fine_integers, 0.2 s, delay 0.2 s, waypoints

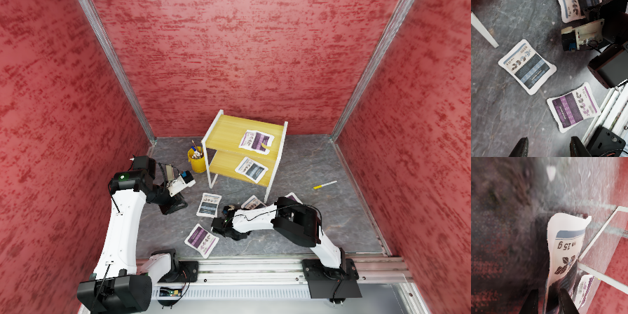R 223 -22 22, 65 -41 -64, 58 -29 76, 14. L 189 248 228, 22 -45 -87, -83 -55 7, 32. Camera -128 53 863, 64 0 -77, -1 -100 -1
22323,-2231,2206,19947,11799,4869,1392,18876,24764,22766,24548,-12921,5943,3185

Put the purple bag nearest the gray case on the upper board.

22329,-1731,3706,19624,11237,5558,0,15936,29799,11766,24283,-7551,773,3272
